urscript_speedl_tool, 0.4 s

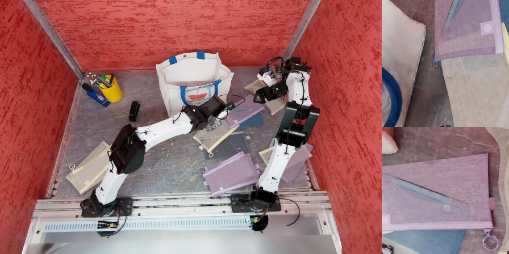R 336 807 581, -31 92 24, 86 17 47, 92. L 96 808 477, 32 78 54, 47 36 -80, 2. Camera 934, -1 88 47, 100 1 0

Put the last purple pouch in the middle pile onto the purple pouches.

speedl(in_tool([0.010, -0.001, 0.008, -0.01, 0.01, -0.03]), a=5) # right
rq_move(7) # right
speedl(in_tool([0.000, 0.000, 0.000, 0.00, 0.00, 0.00]), a=5) # left
rq_move(251) # left
